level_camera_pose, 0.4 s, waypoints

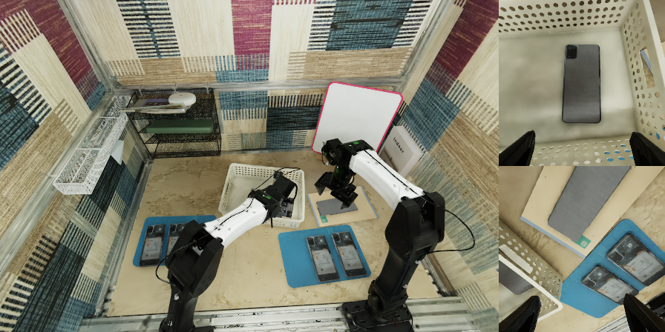R 284 720 454, 1 100 -2, 72 -2 -70, 85. L 79 756 462, 15 81 57, 97 0 -25, 91. Camera 879, -2 76 65, 100 2 0
R571680363501600498572498430085 L520689366515581557597500475091

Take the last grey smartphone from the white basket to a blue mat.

R571679363501600499572499431086 L523704380515583554597500474092
